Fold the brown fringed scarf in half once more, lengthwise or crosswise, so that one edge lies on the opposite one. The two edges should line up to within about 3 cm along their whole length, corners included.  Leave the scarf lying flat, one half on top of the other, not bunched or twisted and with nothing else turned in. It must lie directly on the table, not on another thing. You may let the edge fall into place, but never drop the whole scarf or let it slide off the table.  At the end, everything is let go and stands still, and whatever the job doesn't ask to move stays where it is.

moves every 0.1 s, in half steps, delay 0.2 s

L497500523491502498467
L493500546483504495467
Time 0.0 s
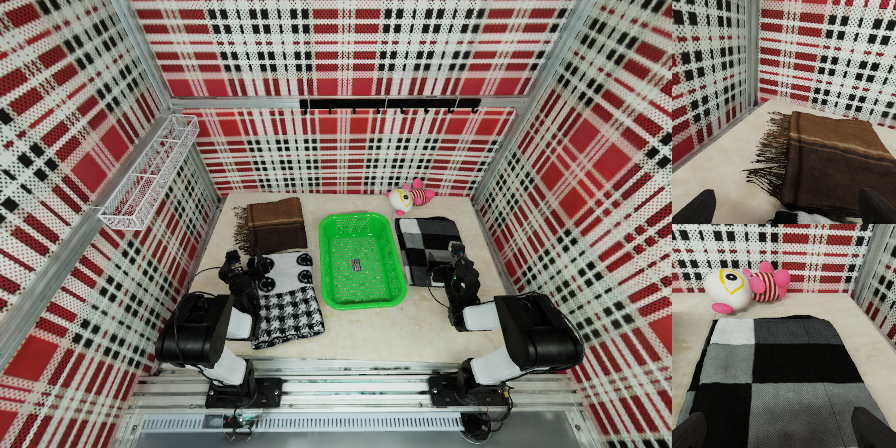C550 R592696380507528596600497494087 L425685373465505594593489535087

L489498574472508492482
L487502586465510487500
L492520569463510487500
L497542564454514485500
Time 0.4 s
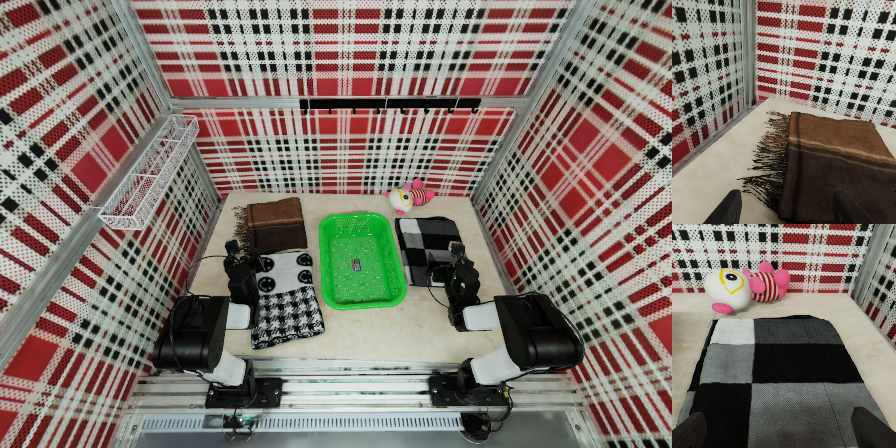C550 R592696380507528596600497494087 L423683381466511593593490535055

L497554564448514484500
L496550552456512487500
L498552551454512485500
L498562549450512484500
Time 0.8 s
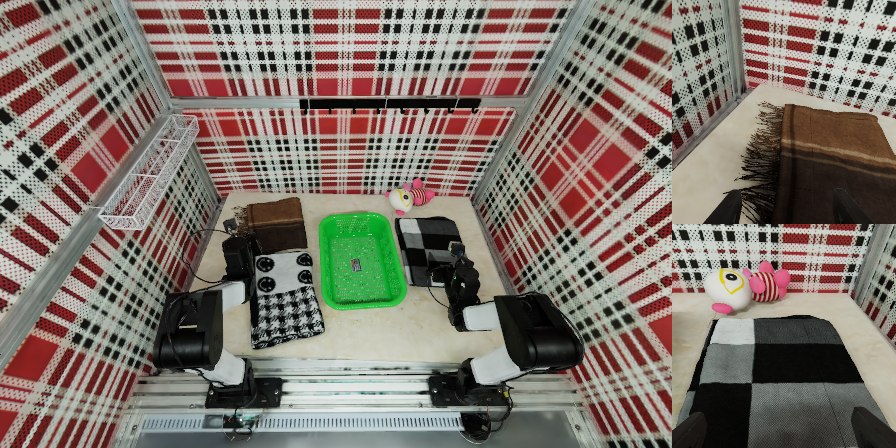C550 R592696380507528596600497494087 L422682393471528592594490532055

L494564562445514483500
L494562560445514481500
L500556529456510485500
L503562516456510487500
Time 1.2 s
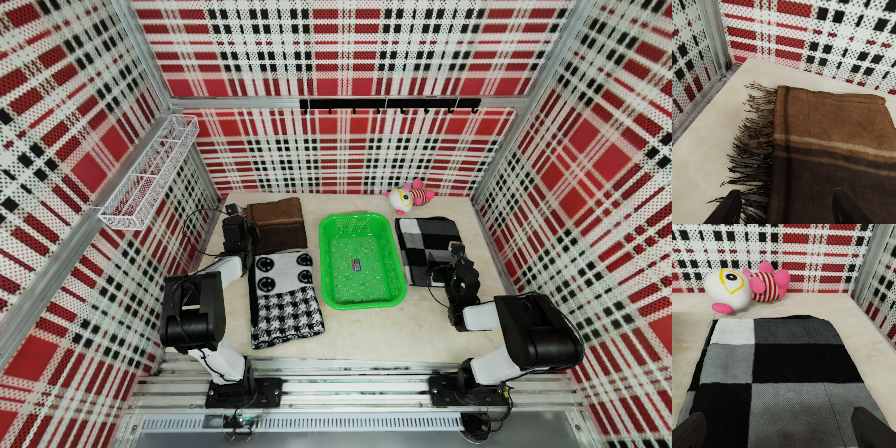C550 R592696380507528596600497494087 L420687404479547585595491529055

L504562509456510487500
L498554521461510488500
L497548517465508489500
L499544506470508492500
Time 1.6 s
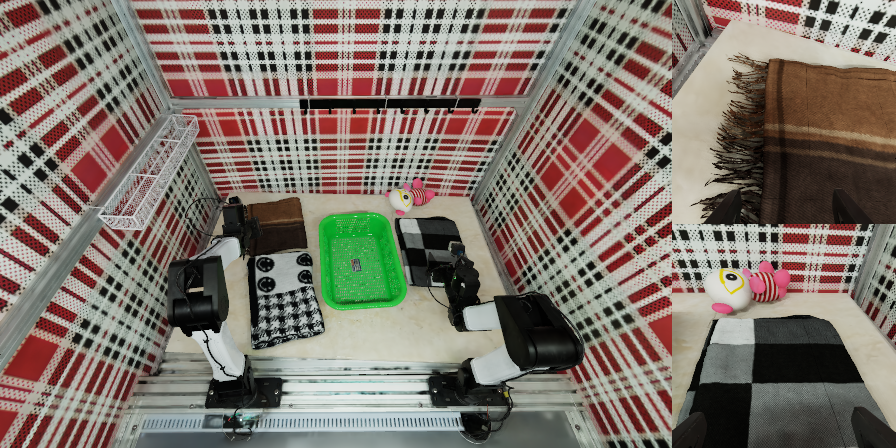C550 R592696380507528596600497494087 L420693410486564576596490527055

L500540502472508493500
L498534500478508494500
L496528503481506496500
L496526503483506495500
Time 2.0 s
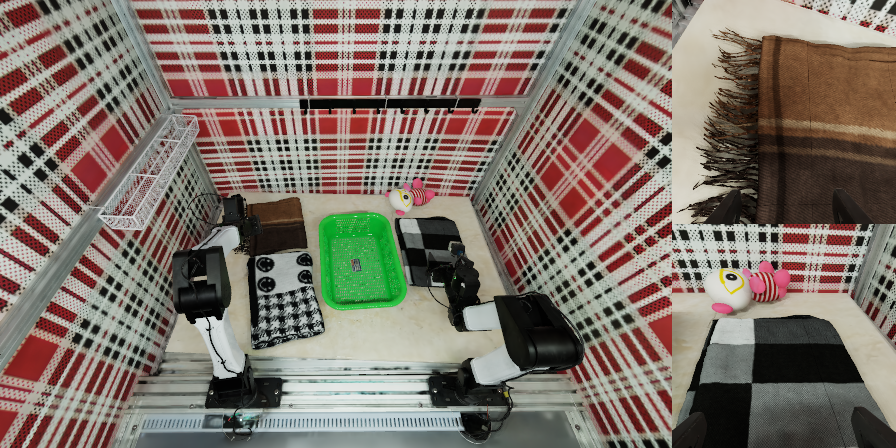C550 R592696380507528596600497494087 L420698413491574567596489525055

L497524505483506495500
L496522503485504497500
L496520501487504497500
L496516499491504498500
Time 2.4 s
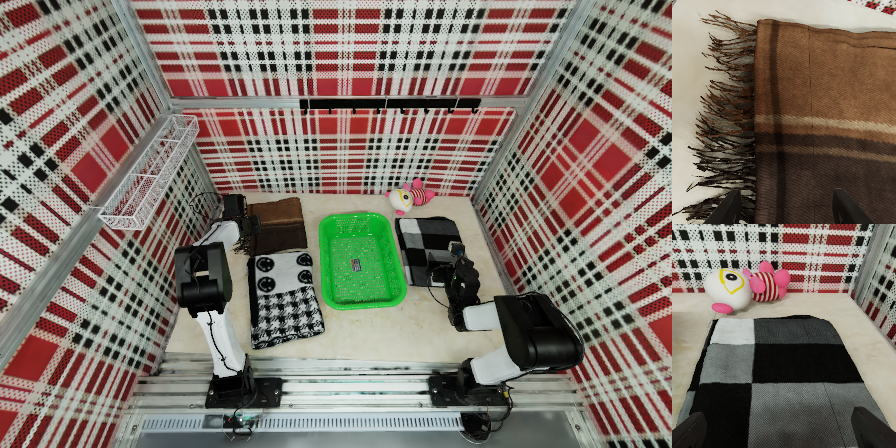C550 R592696380507528596600497494087 L420701414494578562596489524055

L496512499493504497500
L496508499
L494506501
L495506503
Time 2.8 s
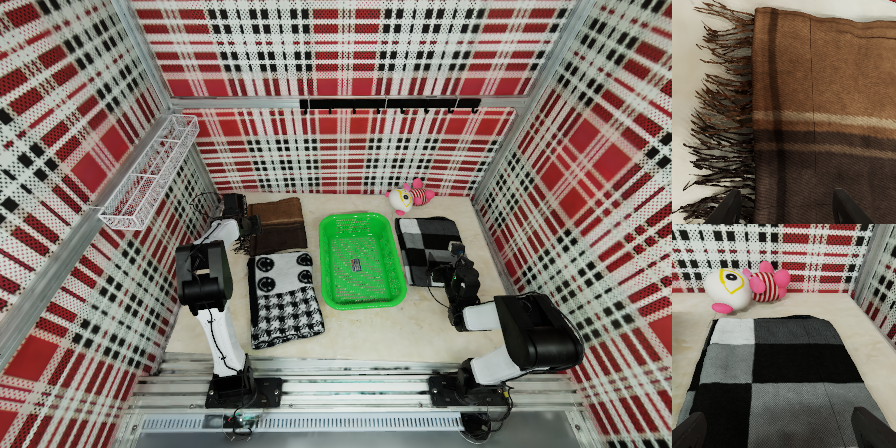C550 R592696380507528596600497494087 L420702414495580559596488524055

L495506503
L498506500
hold
hold
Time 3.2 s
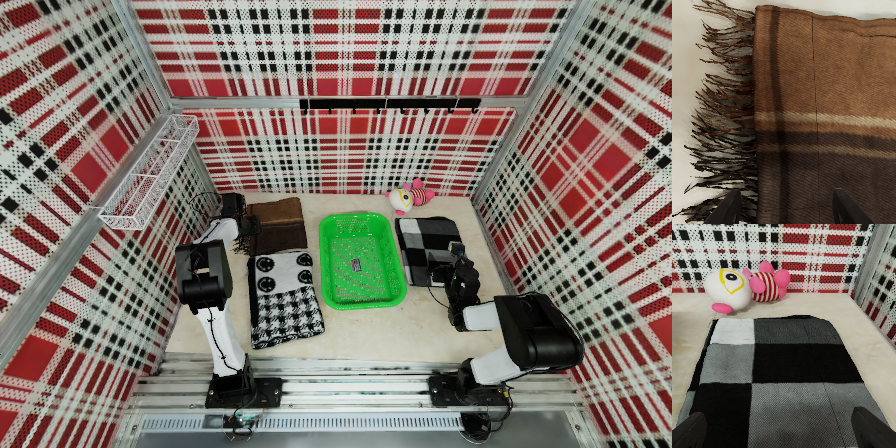C550 R592696380507528596600497494087 L420703414496581558597488523055

hold
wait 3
L491512514500500508500
L484522524499502513500
L481528526497502515500
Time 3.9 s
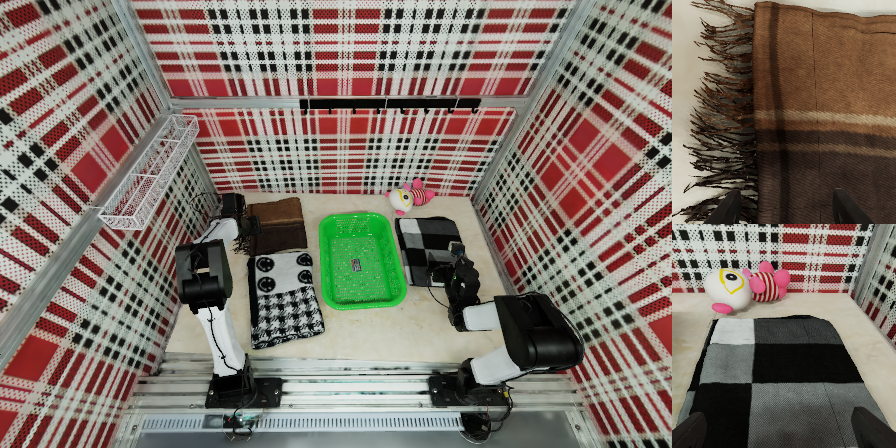C550 R592696380507528596600497494087 L420703414496581558597488523055

L485530517497502515500
L487526509499500515500
L491520506501500514500
L493516507503500514500
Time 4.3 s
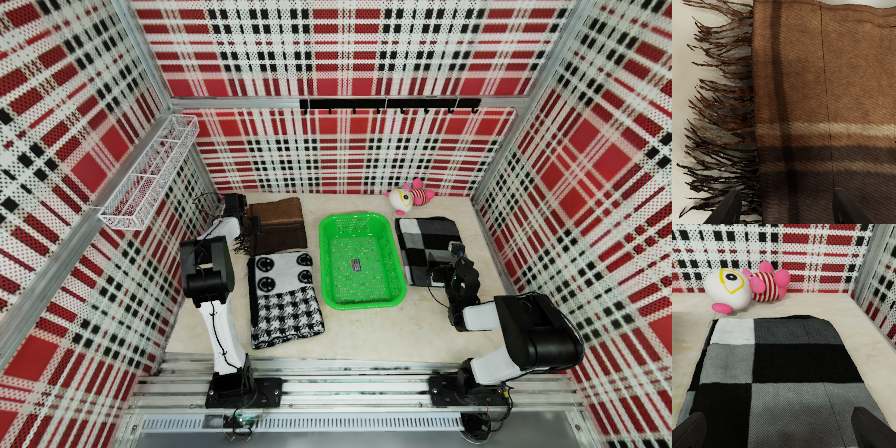C550 R592696380507528596600497494087 L418708417495583556598492521055

L495518505502500512500
L496518501500500508500
L500522498500500508500
L501526496500500508500
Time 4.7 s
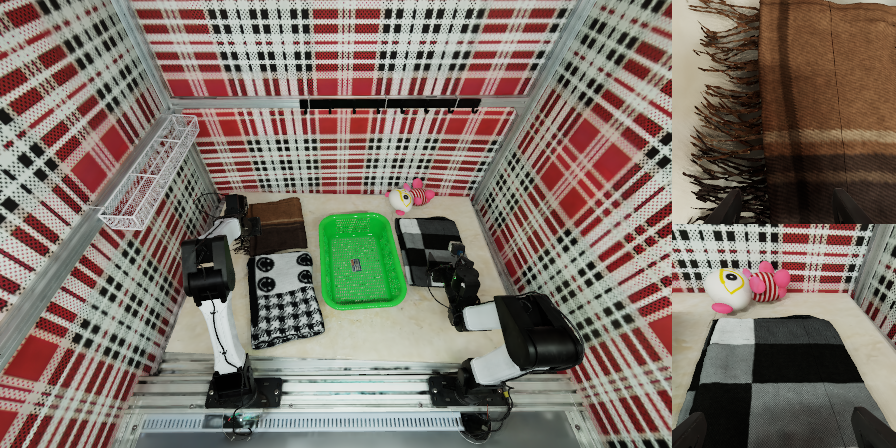C550 R592696380507528596600497494087 L417710418491582557598496520055

L501528496500500508500
L501524496497500507500
L501520496497498507500
L501514496499498506500
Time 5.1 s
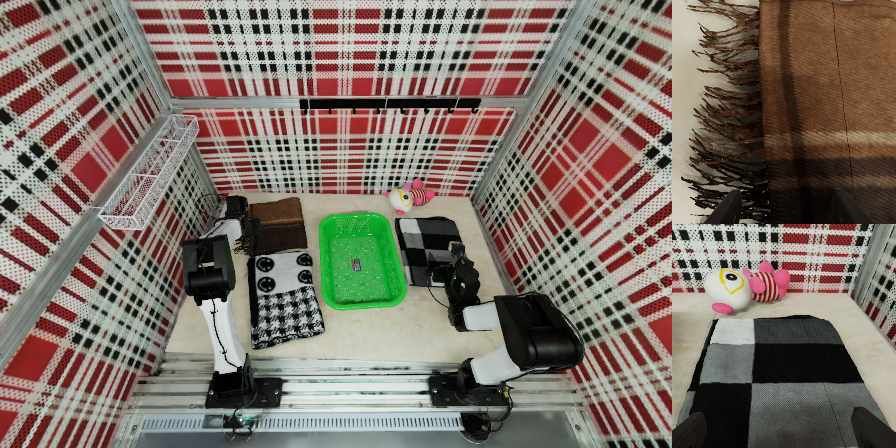C550 R592696380507528596600497494087 L416711418491581557598497520055

L501510496
L503510495
L503512493
L503510493
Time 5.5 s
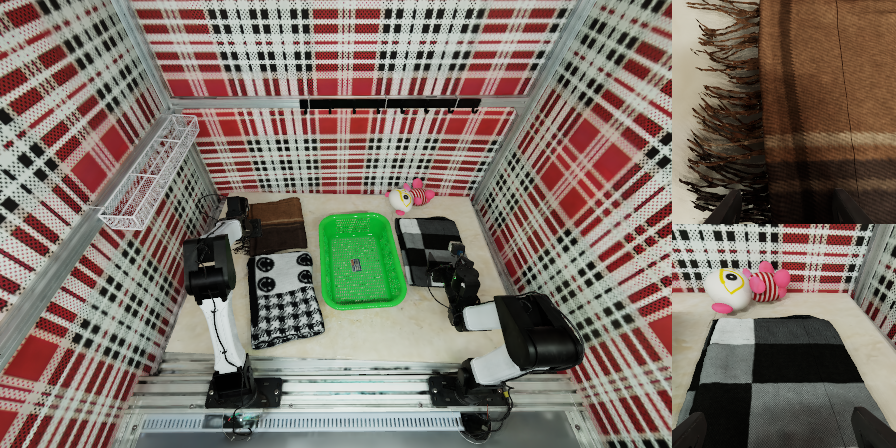C550 R592696380507528596600497494087 L416712419490581557598498520055

L503508493
L503506493
L503504493
L503504493
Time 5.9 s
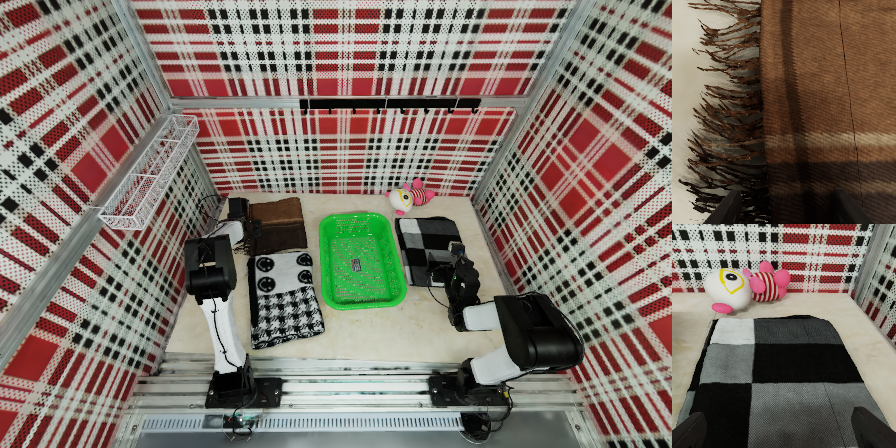C550 R592696380507528596600497494087 L416713419488581558598500521055

L503504493
L503504493
L503504493
L503504493
L503502493
L503502493
L503502493
L503504493
L503502495496500499460
L501500496496500499460
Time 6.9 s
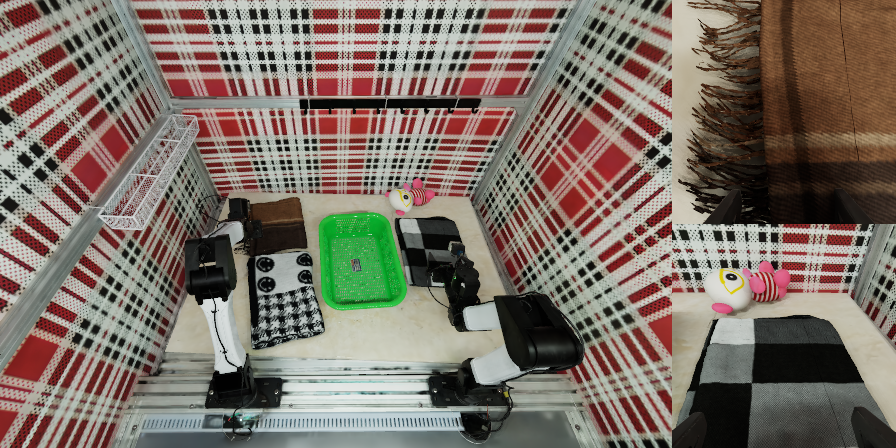C550 R592696380507528596600497494087 L416713419487580558598501521055

L493500497496498499464
L494500501497500496483
L497498507499500496491
L498496509502500498492
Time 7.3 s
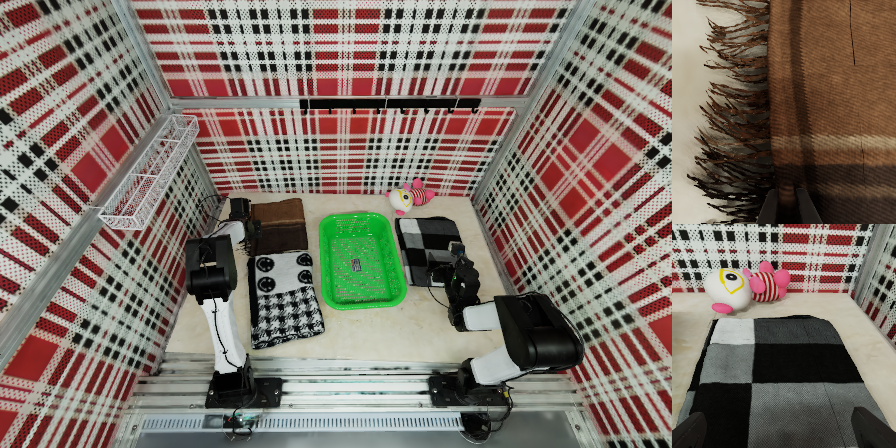C550 R592696380507528596600497494087 L417713418486581557598502521009

L496474511500502502492
L494452511500500508492
L488414513500502518492
L485382515500502529492
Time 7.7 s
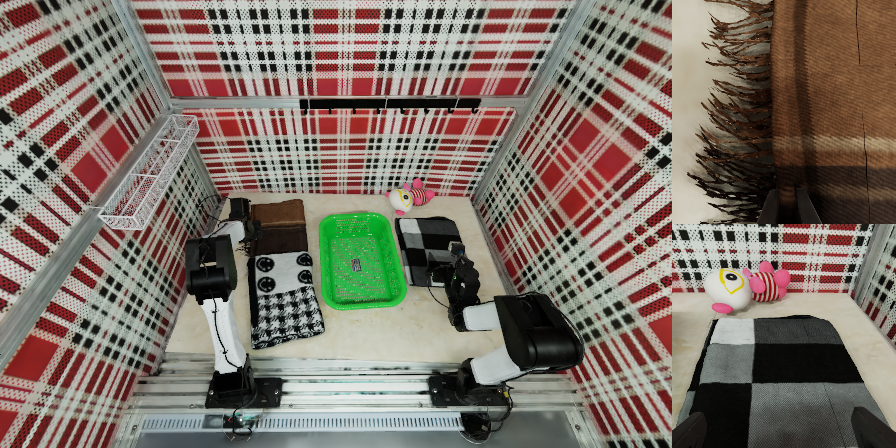C550 R592696380507528596600497494087 L417713417486582555598502521009

L478366521504502532492
L471360520507502533492
L467378517510500529492
L464396515509500525492
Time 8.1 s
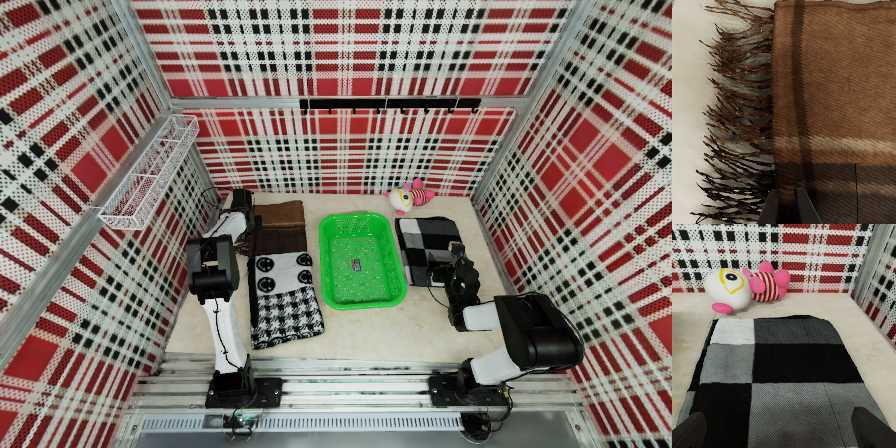C550 R592696380507528596600497494087 L417705417479584549597513519009

L471416518512500518492
L476424521515500513492
L481430524518500510492
L483430528520500508492
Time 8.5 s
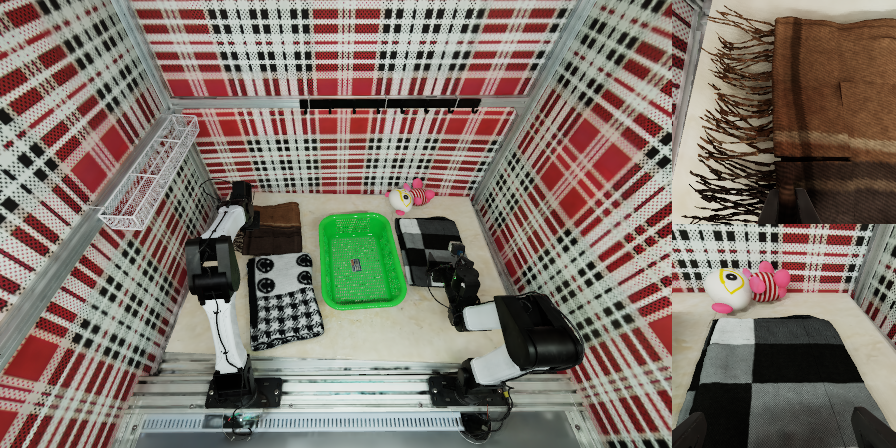C550 R592696380507528596600497494087 L415699416472584546596522518009

L484428532522500508492
L484428532522500506492
L488432531522500506492
L491440526519500504492
